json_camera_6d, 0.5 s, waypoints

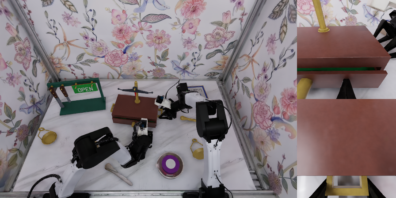R 74 82 1019, -70 38 60, 14 -76 63, 56. L -19 147 958, 12 -62 78, 99 10 -8, 0. Camera 865, 0 -64 -77
{"right": {"position": [0.074, 0.082, 1.019], "rotation": [-0.698, -0.530, -0.482, 0.139, -0.760, 0.635], "gripper": 0.056}, "left": {"position": [-0.019, 0.147, 0.958], "rotation": [0.033, -0.779, -0.626, 0.992, 0.103, -0.076], "gripper": 0.000}}

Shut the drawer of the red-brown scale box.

{"right": {"position": [0.070, 0.095, 1.012], "rotation": [-0.701, -0.537, -0.470, 0.114, -0.734, 0.669], "gripper": 0.050}, "left": {"position": [-0.017, 0.121, 0.970], "rotation": [-0.009, -0.760, -0.650, 0.995, 0.060, -0.084], "gripper": 0.000}}
